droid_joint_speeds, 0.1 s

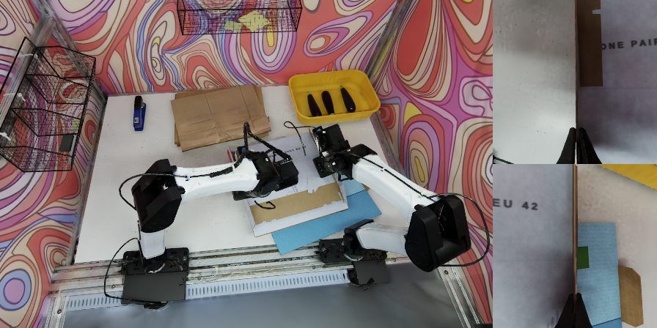R joints 21 67 42 -39 18 -2, 267 -258 111, 49 -14 -86, 24 -93 29, 2. L joints -70 106 84 -73 -29 -82, 189 30 125, 42 25 -87, 23 -96 -16, 2. Camera -189 39 918, 50 -3 -87, -6 -100 0

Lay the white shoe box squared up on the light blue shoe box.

[-0.41, -0.16, -0.15, 0.21, -0.14, -0.51, 1.00, -0.15, 0.46, 0.64, -0.53, 0.03, -0.21, 1.00]
